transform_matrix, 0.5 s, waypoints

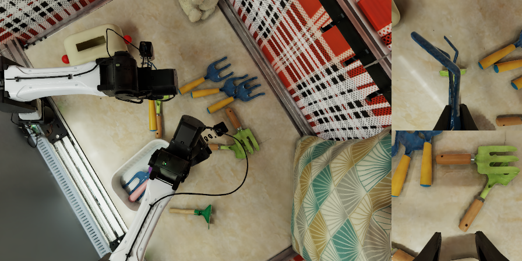R 428 -65 121, 44 1 -90, -2 -100 -2, 39. L 383 148 159, 16 15 -98, 82 -57 5, 8. Camera 401 -72 892, 3 5 -100, 85 -52 0
right matrix: 0.896 -0.018 0.444 0.428 -0.025 -1.000 0.010 -0.065 0.444 -0.020 -0.896 0.121; gripper: 0.039
left matrix: 0.554 0.817 0.162 0.383 0.805 -0.575 0.146 0.148 0.212 0.050 -0.976 0.159; gripper: 0.008

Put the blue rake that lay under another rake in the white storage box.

right matrix: 0.833 -0.073 0.548 0.513 -0.097 -0.995 0.016 -0.052 0.544 -0.067 -0.836 0.125; gripper: 0.045
left matrix: 0.710 0.663 0.238 0.362 0.687 -0.726 -0.026 0.103 0.156 0.182 -0.971 0.157; gripper: 0.000
